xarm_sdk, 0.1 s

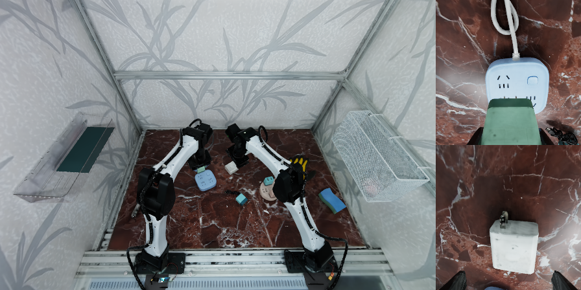R 442 -21 80, 16 10 -98, -82 -55 -19, 72. L 372 154 133, 6 0 -100, 40 -91 3, 40. Camera -80 77 864, 63 -1 -78, -1 -100 1
right.set_servo_cartesian([442.1, -20.7, 79.7, -169.3, -0.1, -56.1])
right.set_gripper_position(652)
left.set_servo_cartesian([372.4, 153.7, 132.9, 178.6, -3.1, 23.9])
left.set_gripper_position(362)

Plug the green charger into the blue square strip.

right.set_servo_cartesian([442.1, -20.5, 79.0, -169.4, 0.0, -56.0])
right.set_gripper_position(659)
left.set_servo_cartesian([362.1, 154.0, 122.3, 179.9, 0.1, 25.4])
left.set_gripper_position(247)
